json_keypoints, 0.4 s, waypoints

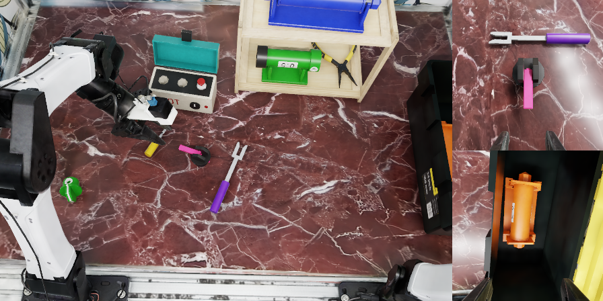R 255 -433 248, 20 -17 -96, 9 -98 19, 57. L 313 155 83, -22 -67 -71, -95 33 -2, 33. Camera -49 19 822, 41 0 -91, 2 -100 1
{"right": {"points": [231.2, -412.6, 363.4, 251.7, -395.5, 240.3, 258.6, -470.4, 254.9]}, "left": {"points": [339.4, 235.7, 167.5, 288.2, 163.7, 82.0, 338.4, 146.4, 83.0]}}

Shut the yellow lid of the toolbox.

{"right": {"points": [220.3, -424.4, 433.3, 274.5, -425.7, 319.7, 278.5, -496.1, 347.8]}, "left": {"points": [339.3, 235.6, 167.5, 288.0, 163.6, 82.1, 338.4, 146.2, 83.2]}}
